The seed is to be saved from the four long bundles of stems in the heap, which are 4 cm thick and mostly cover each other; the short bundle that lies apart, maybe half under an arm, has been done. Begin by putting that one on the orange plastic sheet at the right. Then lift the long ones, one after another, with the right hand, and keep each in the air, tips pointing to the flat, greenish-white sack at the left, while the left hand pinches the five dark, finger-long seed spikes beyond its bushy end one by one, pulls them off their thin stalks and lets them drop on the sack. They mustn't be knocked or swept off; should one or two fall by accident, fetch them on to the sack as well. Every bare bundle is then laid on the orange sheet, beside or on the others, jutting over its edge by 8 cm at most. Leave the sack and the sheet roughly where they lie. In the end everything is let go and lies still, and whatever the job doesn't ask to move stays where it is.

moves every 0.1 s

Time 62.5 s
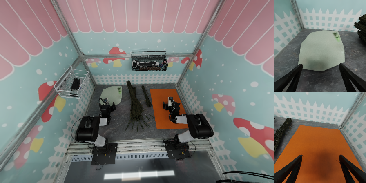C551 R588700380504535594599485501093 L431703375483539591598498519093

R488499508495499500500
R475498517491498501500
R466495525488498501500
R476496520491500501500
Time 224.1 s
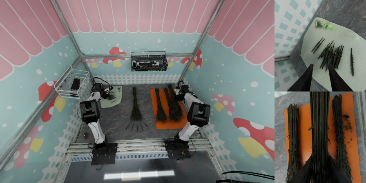C551 R604701391485587547598519495037 L423702407517577561561540432039

R484529496497494505490
R485526496497494505490
R484526495497495505490
R483525495497495505490
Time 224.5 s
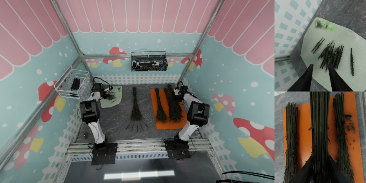C551 R603703391485587548598519496037 L423702407517577561561540432039

R483527494496495506490
R484525494496495506490
R486524493495495506490
R486522492495495506490
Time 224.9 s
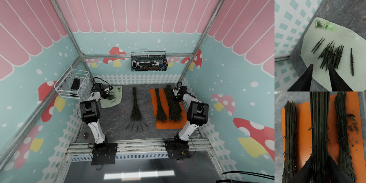C551 R603705392485587548598519497037 L423702407517577561561540432039

R486520492496496506520
R486519492496496506520
R486519492496496506518
R485519491495495506500
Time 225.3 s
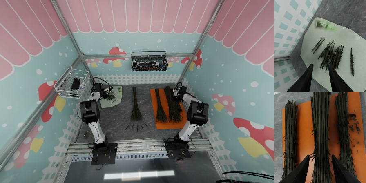C551 R602706392484586548598520497055 L423702407517577561561540432039

R487518491495496505500
R490513493496497503500
R493507495498498502500
R494505495498498502500
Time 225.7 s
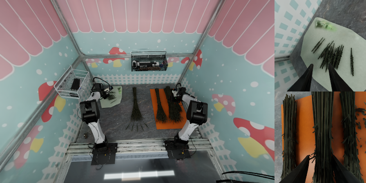C551 R601709391481587546597522498055 L423702407517577561561540432039

R494504495498498502500
R494504495498498502500
R495504496498498502500
R495503496498499502500
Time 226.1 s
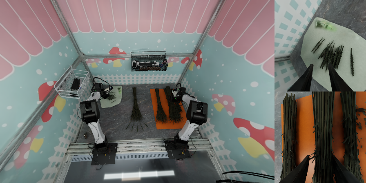C551 R600709391481587546598522499055 L423702407517577561561540432039

R495503496498499502500
R495503496498499502500
R496503496
R496502497
R496502497
R496502497
R496502497
R496502497
R497502498
R498502498
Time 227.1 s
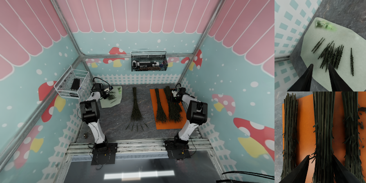C551 R600710391479586546597524500056 L423702407517577561561540432039

R499501498
hold
hold
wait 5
R502501499
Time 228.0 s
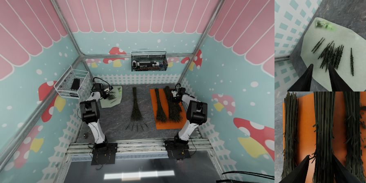C551 R599710391478587545597524500056 L423702407517577561561540432039

R504486496499501499510 L499493502501503504500
R507471492500501499510 L498486505502505508500
R512455493502502498505 L498480507502507512500
R516453498505503496500 L498479508503506510500
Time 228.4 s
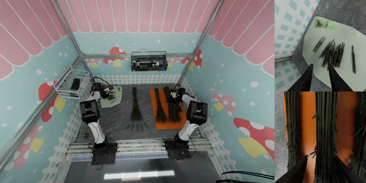C551 R595709384472589535595530500065 L421700408514578561556544430039

R519441508509503494500 L497472510504508513500
R520435516512503493500 L499470510504510516500
R507441523513503492500 L500467511505511517500
R493451525513503490500 L501468511505511517500
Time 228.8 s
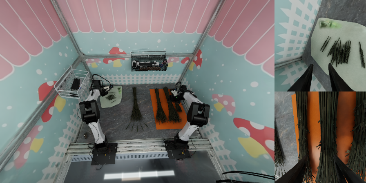C551 R594701383470590533595532500065 L420693410509577563545553429039

R482463525512503490500 L502472508504510516500
R480470527512505489500 L501472508503510516500
R485470530513507489500 L501471509503510516500
R488470533514509489500 L501470509504510516500
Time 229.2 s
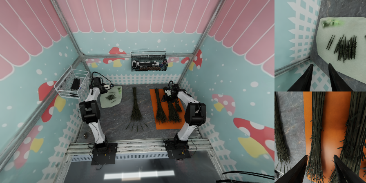C551 R576699382469591527595531505065 L419685413503575566528563427039

R487472534515509490500 L501473509504509515500
R485476534515509490500 L502476507503509515500
R484480533514509491500 L502475508503509515500
R482481536515509491500 L502472509503510515500
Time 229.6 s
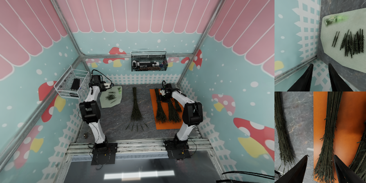C551 R563699381472593524596528506065 L418678415499573569512568428039

R481481538516509492500 L501473510503510515500
R480480539517509493500 L501476510503510515500
R478478541517509493500 L501481510502509515500
R477478543518509494500 L502485509501509515500
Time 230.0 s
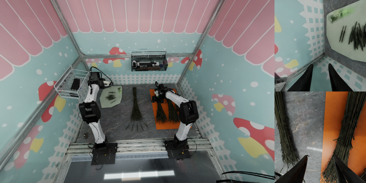C551 R550702380474594521597524508065 L417668418495568573495573432039

R475478543517509495500 L503485510501509515500
R475480540517509495500 L502486511501509515500
R474480540516509496500 L502488512500510515500
R473480539516509496500 L501491513500509515500
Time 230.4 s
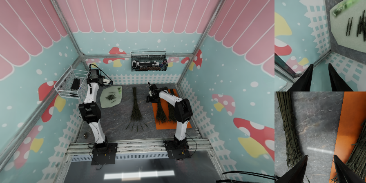C551 R536703381477595520597522509065 L416659420491563577479574437039

R472479539516509496500 L502500511498507511500
R471480539516509496500 L503509508497504506500
R471480538516509497500 L504513507496503503500
R470481538515509497500 L504514507497502501500
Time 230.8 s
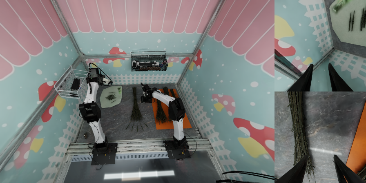C551 R522705381479596519598519510065 L416657420490562578471573438039

R470482538515509498500 L505513507497501500500
R472482538515509498500 L504512507
R484481537516509499500 L504510506
R489480537516509499500 L502506503
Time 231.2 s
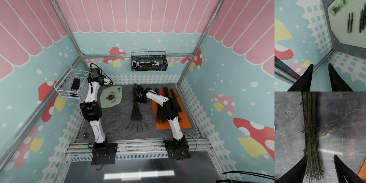C551 R511707381481596518598518510065 L417661422491564576470571436039

R492479538516509499500
R490479541517509500500 L500497500
R490480539517508500500 L500497500
R493480537517507500500 L500498500
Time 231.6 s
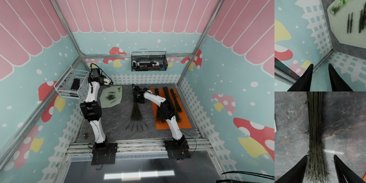C551 R506709381482597518598517509065 L417661422491565576470571436039

R495479539517507501500 L500498500
R497477540517508501500
R497477540517508501500
R496477540517507501500
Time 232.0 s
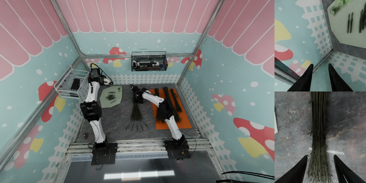C551 R503709381482597518598516508065 L417661422491564576470571436039

R496478538517507501500
R499478538517507501500
R502477539517507501500
R504476540517507501500
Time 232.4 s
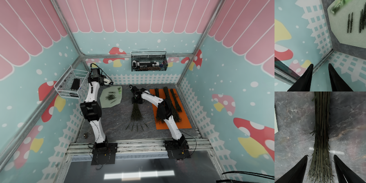C551 R501710381483597518598516508065 L417661422491564576470571436039

R504476541517507502500
R504476540517507502500
R504476540517507502500
R503478537516506502500
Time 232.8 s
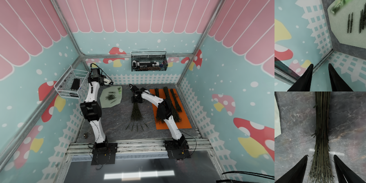C551 R501707384482596522598516508065 L417661422491564576471571436039

R503483532514505501500
R504489523510504500500
R502493513507503500500
R500495506504501500500
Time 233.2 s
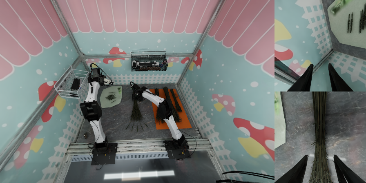C551 R502705391483593532599516505065 L417661422491564576471571436039

R499497501
R500498498
R500499497
R500499498
R501499498
R500499497
R501499498
R500499497
R501499498
R500499498
R501499498
R500498498
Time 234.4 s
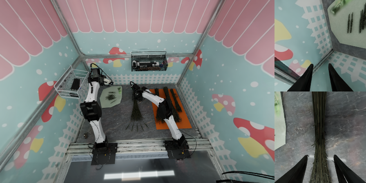C551 R502705391484593533599516505065 L417661422491564576471571436039

R500498498
R499497499
R500497499
R496510502
R494521504
R491529506500499500500
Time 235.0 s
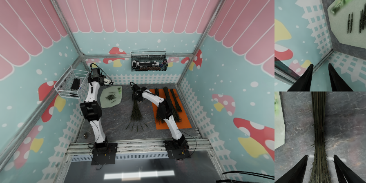C551 R502706391484593533599516505065 L417661422491564576471571436039

R491530507
R491534508499499500492
R492539506498499499492
R494541505498499498495
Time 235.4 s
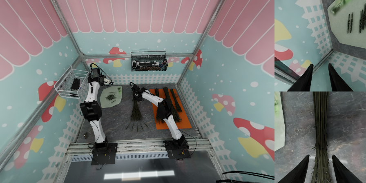C551 R501708393482592535598517505058 L417661422491564576471571436039

R495538505
R496535504
R496534504
R497535504
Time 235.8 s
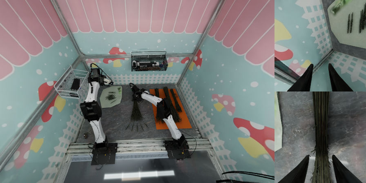C551 R500712394482592535598518505057 L417661422491564576471571436039

R497535503498499498500
R498534502497499498500
R498531501497499498500
R498528501497499498500
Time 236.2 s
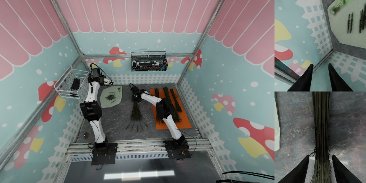C551 R499714394482592534598518505057 L417661422491564576471571436039

R498526501498499498500
R499525501
R498525501
R499523501498499498500
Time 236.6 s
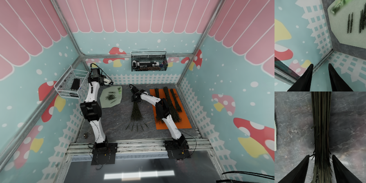C551 R499718394482593533598517505057 L417661422491564576471571436039

R500516500
R500505500
hold
hold
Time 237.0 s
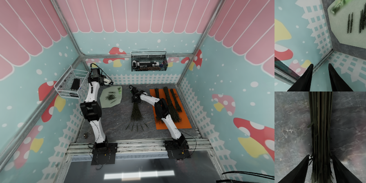C551 R499721394483593533598516506057 L417661422491564576471571436039

hold
R501500499500500500460
R501500499500500500460
R500499500500500500462
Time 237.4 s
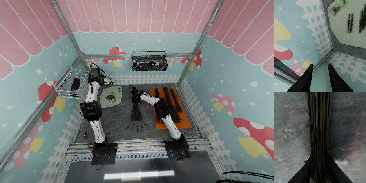C551 R499721394483593533599516506037 L417661422491564576471571436039

R500499500500500500463
R500499500500500500464
R500498500500500500464
R500488500
R500479500
R500469500
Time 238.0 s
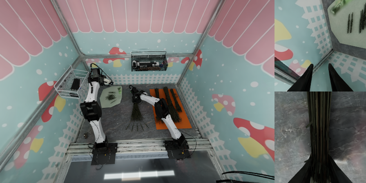C551 R499720394483593532599515506036 L417661422491564576471571436039

R499460500
R499467501
R501478499
R503488498
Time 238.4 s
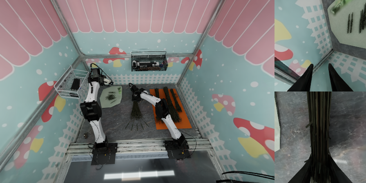C551 R499713395483593533598516506036 L417661422491564576471571436039

R502489499
R500488500
R499487501
R499488502
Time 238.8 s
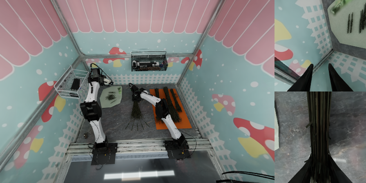C551 R499713394484593532599515506036 L417661422491564576471571436039

R499490502
R500494501
R500495501
R500495501
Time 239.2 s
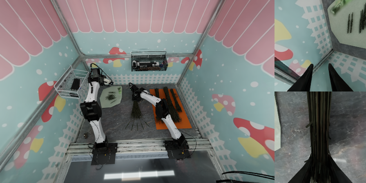C551 R499712394484593532599515506036 L417661422491564576471571436039

R500495501
R499496501
R499496501
R500496501
R499496501
R500496501
R499496501
R500496501
R500496501
R504490505501508504490
R508485509501516507490
R512482514502522509490
R517484518502526510490
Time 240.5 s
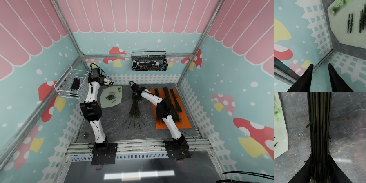C551 R500707395482592535598520497036 L417661422491564576471571436039

R521490521502528509490
R523497521502529509490
R523499522503529508490
R522499523504529508490
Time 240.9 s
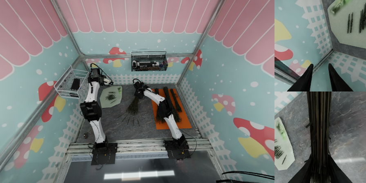C551 R507703402485589543591530470037 L417661422491564576471571436039

R521496526505529509490
R522495527506529509490
R522495527507529509490
R522494528509529509490
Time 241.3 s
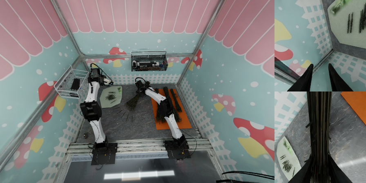C551 R513701409490586550577539449037 L417661422491564576471571436039

R520492528510529509490
R519492528511529509490
R518491527512528509490
R516489527514528509490
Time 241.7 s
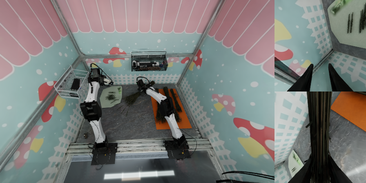C551 R518699415497581558561547437037 L417661422491564576471571436039

R513486527516527510490
R511485526517527510490
R509482524519526510490
R507481522520525509490
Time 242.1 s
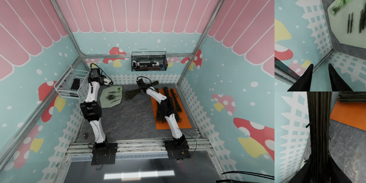C551 R522693421508572569539562432037 L417661422491564576471571436039

R504479520522525509490
R500477517523524509490
R495477513523521508490 L508497500
R494478511522519507490 L515495500
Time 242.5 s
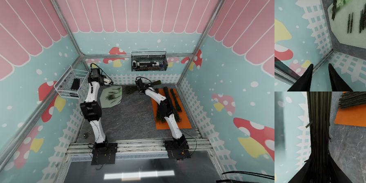C551 R522686424518559579522576439037 L418660422491564576470571436039

R496482510519517506490 L519493500499499501500
R499489509515513504490 L515495499
R501499509510509502490 L510497498498498500500
R501508507506507501490 L506503498497497500500
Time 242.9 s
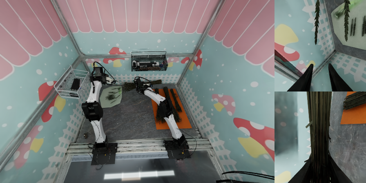C551 R521679425523549584514584447037 L424656423491563577469572438039

R500512505503505500490 L505505497496497500500
R500513505502504500490 L507505498496498500500
R499513505502503500490 L508506499496498499500
R498514505502503499490 L507509500496498499500
